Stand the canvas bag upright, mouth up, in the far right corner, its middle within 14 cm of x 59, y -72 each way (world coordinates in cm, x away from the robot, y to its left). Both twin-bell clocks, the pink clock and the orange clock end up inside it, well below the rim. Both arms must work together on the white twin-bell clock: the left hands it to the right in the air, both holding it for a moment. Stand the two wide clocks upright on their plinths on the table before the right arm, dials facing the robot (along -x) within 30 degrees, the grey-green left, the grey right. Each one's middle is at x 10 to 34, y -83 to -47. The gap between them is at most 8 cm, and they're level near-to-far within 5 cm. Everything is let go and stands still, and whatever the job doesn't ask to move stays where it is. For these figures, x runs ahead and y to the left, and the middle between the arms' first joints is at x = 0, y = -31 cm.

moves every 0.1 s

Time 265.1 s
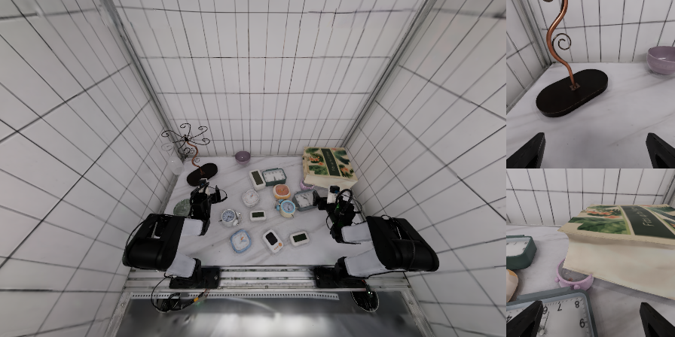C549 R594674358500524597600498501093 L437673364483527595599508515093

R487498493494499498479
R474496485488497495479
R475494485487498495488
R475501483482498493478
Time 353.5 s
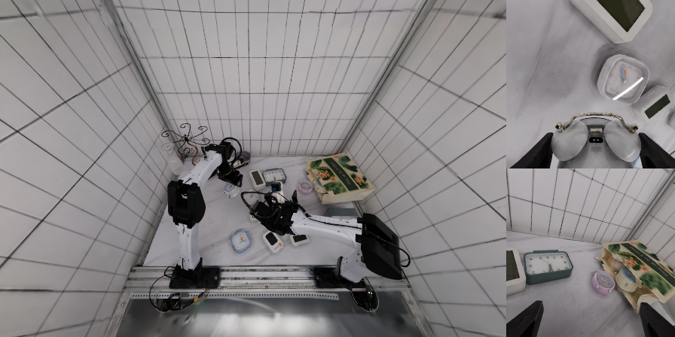C549 R536648343538517591588464470093 L476667365526596501583478449076

R460486492509489505500 L525484506500486494490
R456490493509489505500 L530484506500485494490
R447495490509486504500 L536483508500483493490
R455495491507488504500 L531484507501487494490
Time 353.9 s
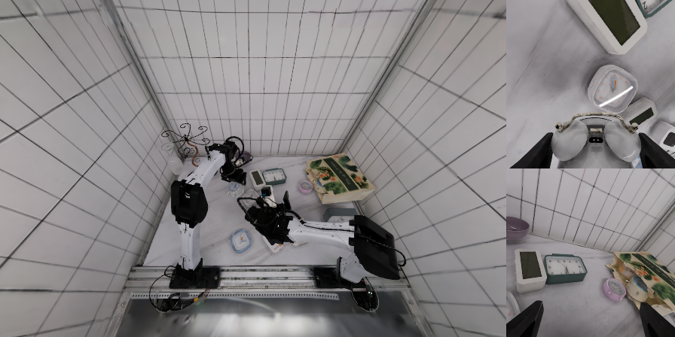C549 R526650342528512595589460478093 L482667365529596502589474462076

R458500493507489505500 L534484506502486494490
R458502495507490507500 L537484505502484494490
R453510494507488507500 L544484505502482493490
R461505493506490508500 L536484505503486494490
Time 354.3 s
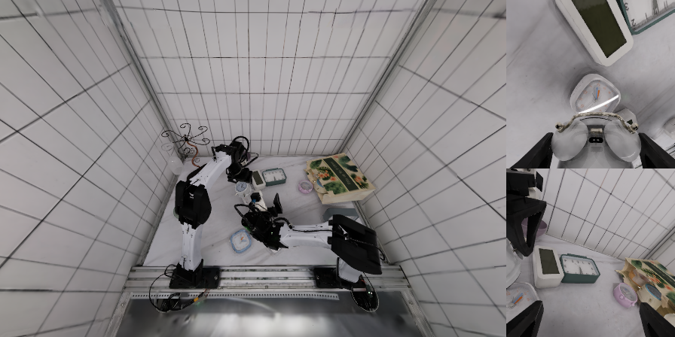C549 R516656342522508597588455484093 L490666365531595504592471474076

R466508493505490509500 L539486503503485494490
R467511494505490511500 L542489502502484494490
R465522494505489511500 L549491499502482494490
R469517493504490510500 L541492499502486495490
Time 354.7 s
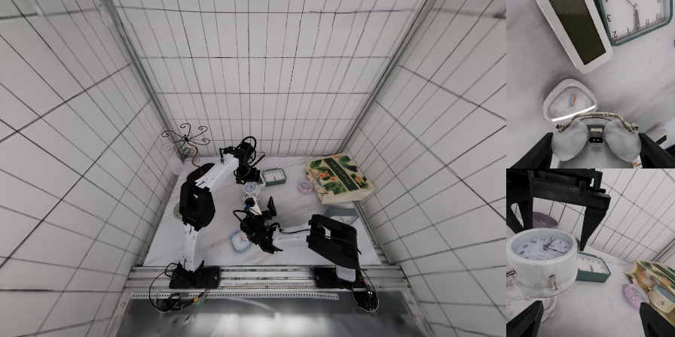C549 R511665342518506598587453487093 L502666364534594507593467487076

R477503499504491511500 L526493501502490497490
R482487507504493514500 L511493505503493498490
R485484514504493514500 L503493508503494499490
R486488519503494512500 L503492507504496499490
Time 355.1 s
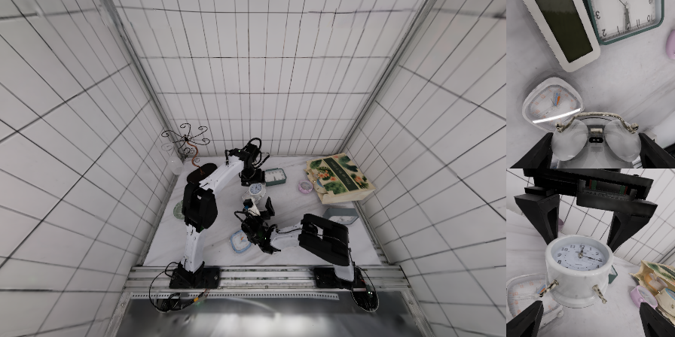C549 R509667343515505599588454489093 L506666363535593508594466491076

R487489523503494511500 L503491507504497499490
R484487521503493511500 L503492506504498499490
R483486518503493512500 L502492503
R483485511504493512500 L501493499
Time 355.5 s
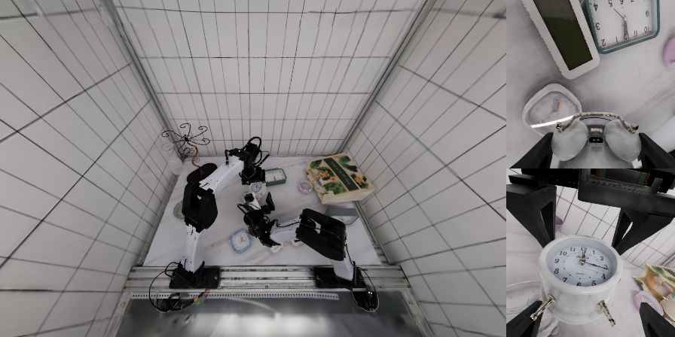C549 R510668350515507599587453490093 L507666365535593512594465493076

R484485510504494512500 L501494497
R485484510504495512500 L500494496
R486484511504496512500 L499494496
R487484511504496512500 L499494497
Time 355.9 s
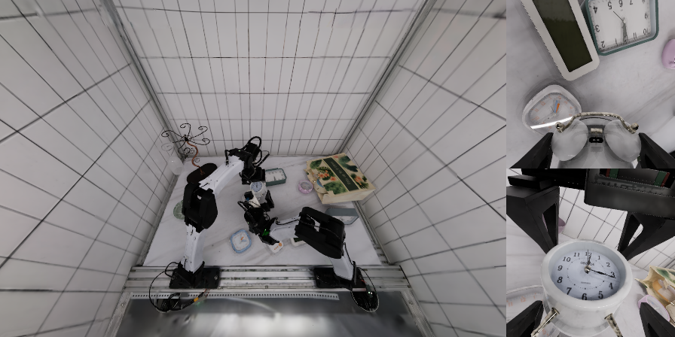C549 R509669353513507599588453491093 L507665365535593513594465493076

R488484511504496511500 L499495497
R489485510505497511500 L499495497
R490485509505497511500 L499496497
R490484507505497511500 L499496497
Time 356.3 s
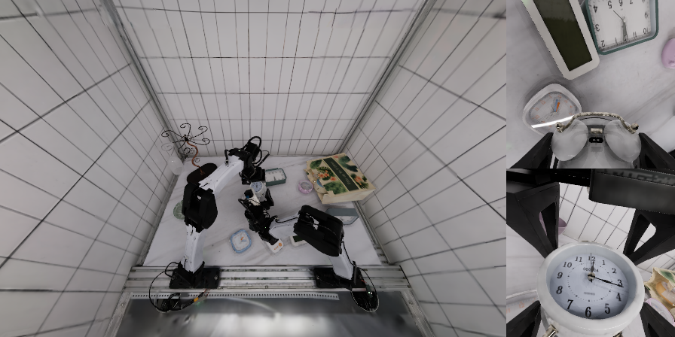C549 R509669356512508599588454492093 L507665365535593513594465493076

R490482504505497511500 L500496499
R490482502505498511460 L500497500
R490482502505498511460
R491482501505499512460 L499501501
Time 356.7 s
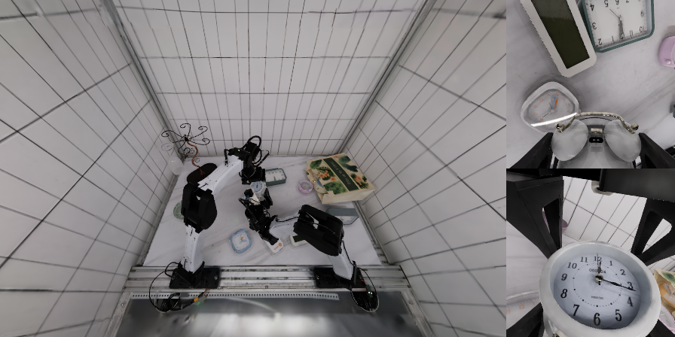C549 R509669357511508599588453494082 L507664364537592512593464493076

R491482501505499512460 L499501502
R492482501505499511460 L499501502
R493484501505499511490 L499503501
R494485500504499510490 L500504500
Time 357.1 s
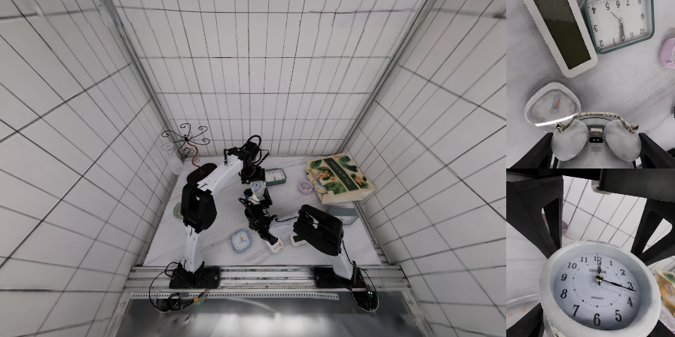C549 R508669357511507599589454493082 L506663365536593513593465493076

R495486500504499510490 L501505500
R495486500504499509490 L501505499
R496487500504499509490 L501505499
R496487500504499509490 L501505499
R496487500504499509490 L501505499
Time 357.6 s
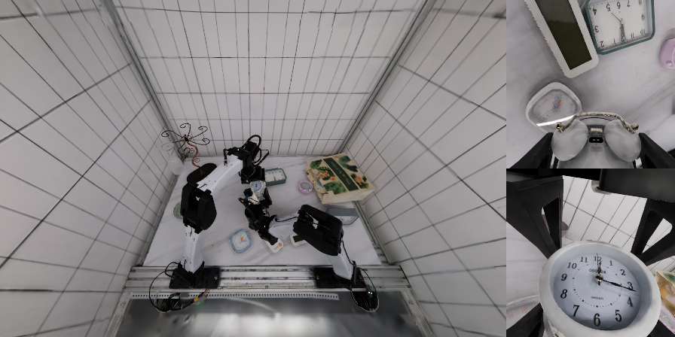C549 R508668357511507599589455494082 L506663365535593514594466493076

R497488500503500508490 L502506499
R497488500503500508490 L502506499
R498488500503500508490 L502506499498501500518
R498489501503500508490 L501506500498501500518
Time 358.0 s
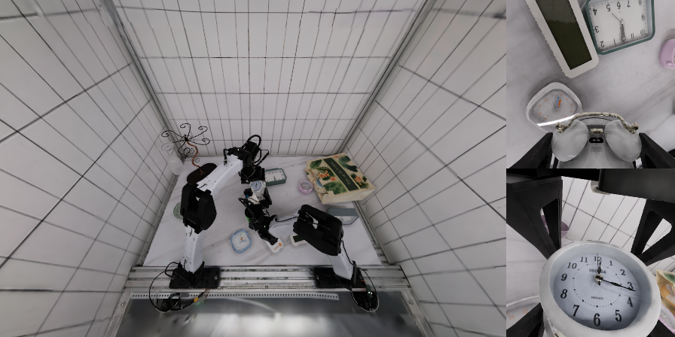C549 R508668357511507599589455494082 L506662365535593514594466493076

R498489501503500508490 L502506500498501500516
R503506499497500492490 L501505501
R507522497493500481490 L500506502
R507524497492500480490 L499506502
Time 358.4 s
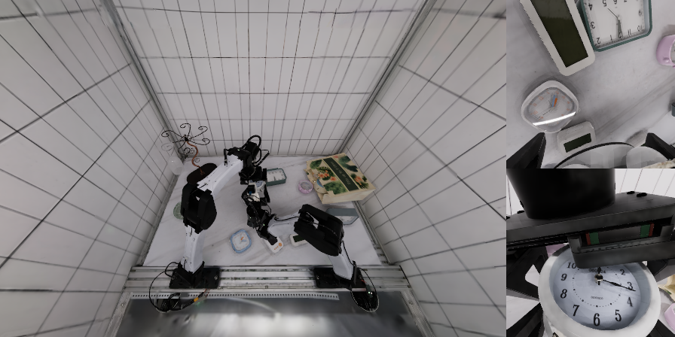C549 R505659359510499600597479491082 L507663364537592512593464493092

R506523497492500480490 L494493501
R504519498493500483490 L489478499
R503516499494501486490 L485464498
R502515499494500489490 L483457497
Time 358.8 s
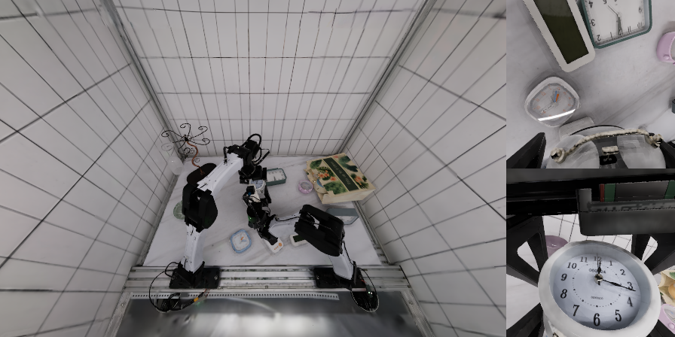C549 R507662358510502599595470491082 L506659363536593510593465492092

R505515491495502492490 L471468491
R508513483496504495490 L461481484
R512509477497507498490 L453489478
R519506484498511503490 L451485478503499499500
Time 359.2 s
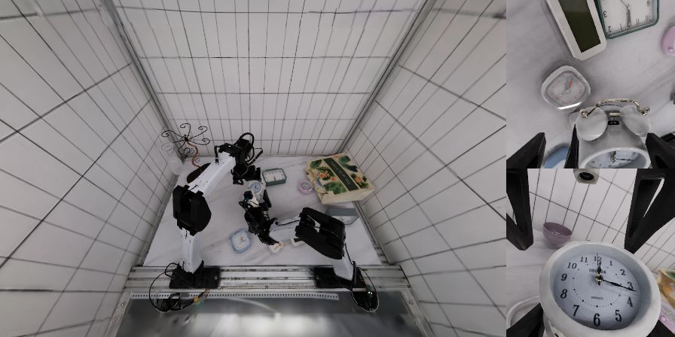C549 R506666353508505600592461495082 L499657360536593508593465493092

R534503498500518507490 L449483481505499499500
R544504510500523508490 L450484482506500499500
R543507512500522507490 L456487482505501499500
R538510510499520506490 L460487482506502498500
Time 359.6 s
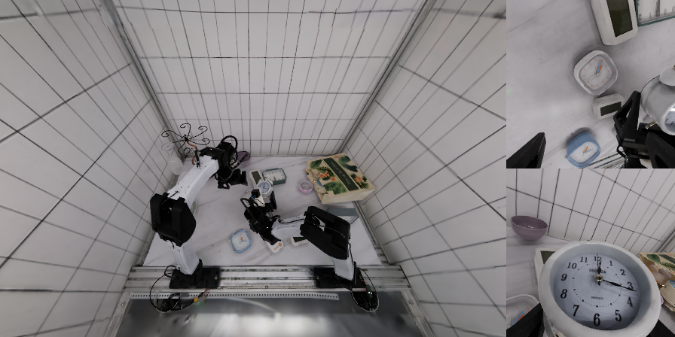C549 R517667354526507596591466478082 L479656353533594508594467497092

R534509509499519507490 L461487482506502498500
R538508510500521508490 L475486487506503497500
R545508511500523508490 L489486493506503497500
R538508506500519504490 L500488497505503497500
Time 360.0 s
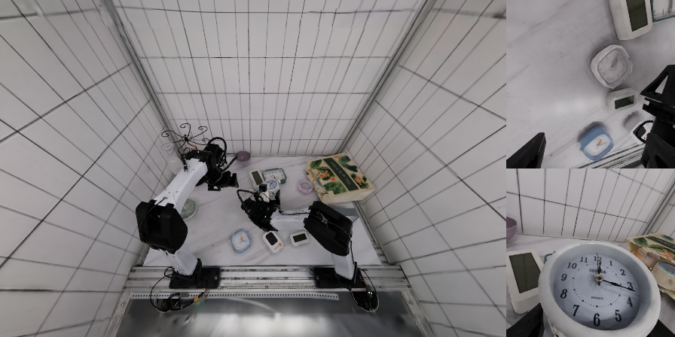C549 R526668359542512590589476461082 L471655350533594510594468495092

R543511504499520502490 L503490497503502497500
R546517502498521500490 L503490496503501497500
R539518500497517497490 L503490496503501497500
R547521501496519495490 L502490497503501497500
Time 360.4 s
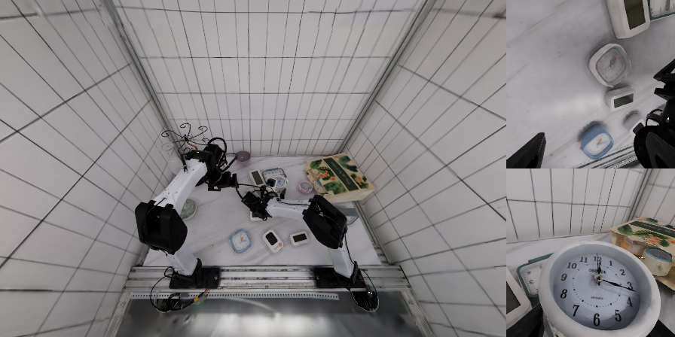C549 R535669362556517581583484446082 L471654349534593510594466494092

R550520501495520496490 L502491499503500498500
R538516501496516496490 L502495500
R542515500494517497490
R545515500493518497490
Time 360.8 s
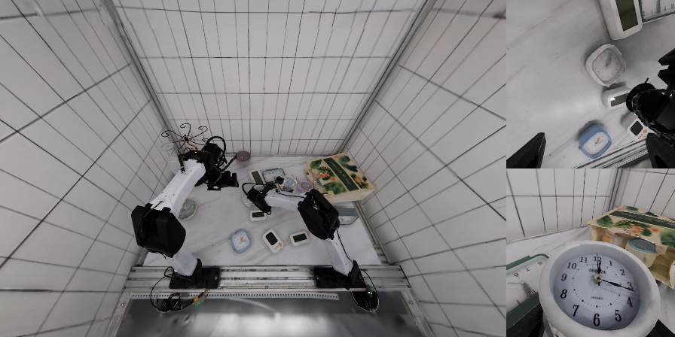C549 R545672364567520571574487434082 L471652349535593512593465493092

R535513500494514496490 L500501501
R540515501493516496490 L500501501
R542516500491518497490
R532514500492514496490
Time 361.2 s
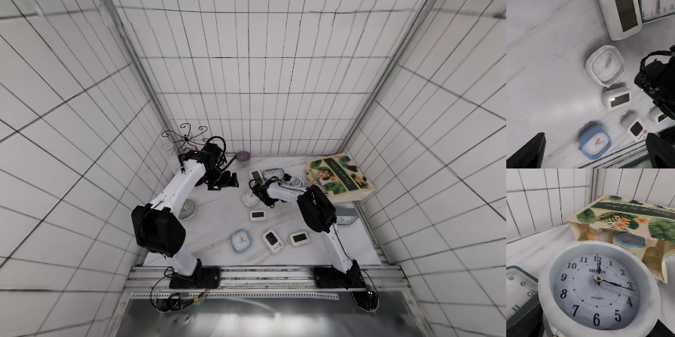C549 R556674368578525558561492421082 L471653349536593512593465493092

R534515499491514496490
R532515497490512495490
R530515498490511495490
R527514497490510495490
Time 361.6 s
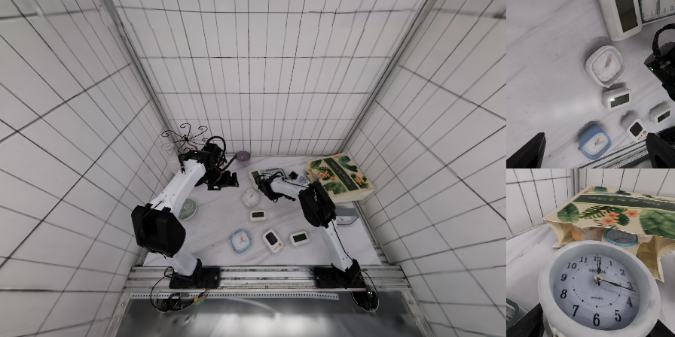C549 R564676370583530547551494414082 L471652349536593512593465493092

R523515495490507493490
R518516494491504493490
R514516493491501492490
R514517493491501492490
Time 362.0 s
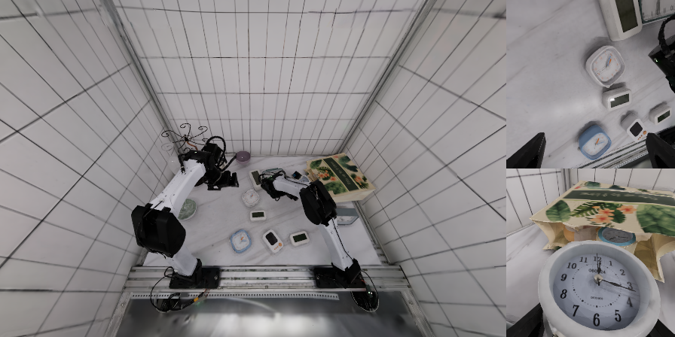C549 R568679370585531544547494412082 L471652349536593512593465493092

R515517494491501492490
R515515495491501492490
R515515495491500492490
R513513494491500491490
